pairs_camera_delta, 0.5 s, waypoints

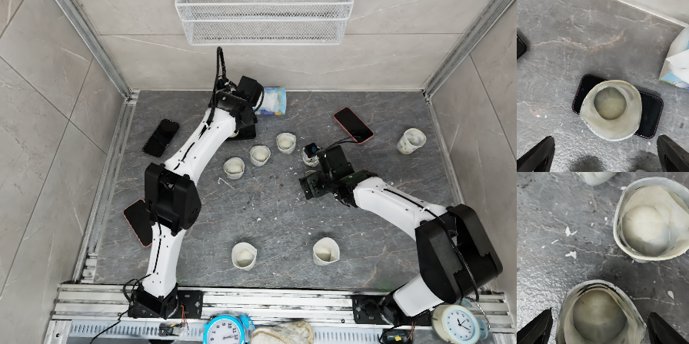R 178 25 872, -19 -3 98, 90 -40 17, 78. L -90 -161 866, -24 -10 97, 91 -38 18, 91. Camera 842, -2 -42 -91

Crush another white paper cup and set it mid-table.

R: position x=+0 y=-3 z=-4 rotation rx=-0.1 ry=-0.2 rz=+0.8 grip=+1 | L: position x=+2 y=-5 z=+16 rotation rx=-0.1 ry=+0.8 rz=+0.2 grip=+1
